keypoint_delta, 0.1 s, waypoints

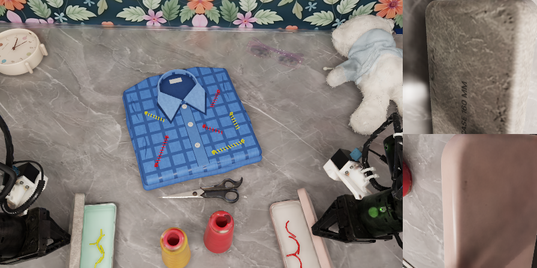R 211 615 190, -56 83 4, 83 55 14, 15. L -230 623 173, 46 87 18, 87 -48 8, 14. Camera 702, 1 85 52, 100 -1 0

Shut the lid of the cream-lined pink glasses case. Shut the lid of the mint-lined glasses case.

R469523504515510499509503498 L535516506501497505510495505
